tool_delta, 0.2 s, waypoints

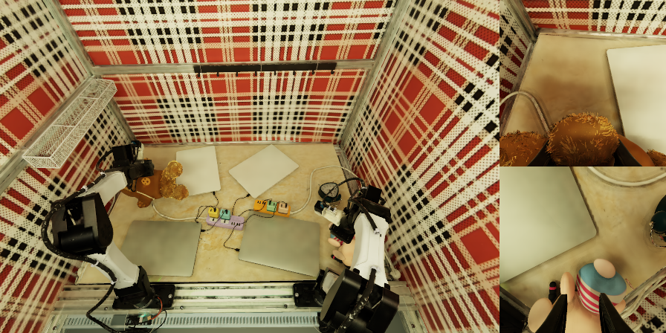R 296 743 322, -9 96 27, 60 -16 78, 33. L -466 720 604, -8 68 73, 99 0 11, 42. Camera 870, -1 77 64, 100 2 0

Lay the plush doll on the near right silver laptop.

R472483502506502495501 L457509437503504498458
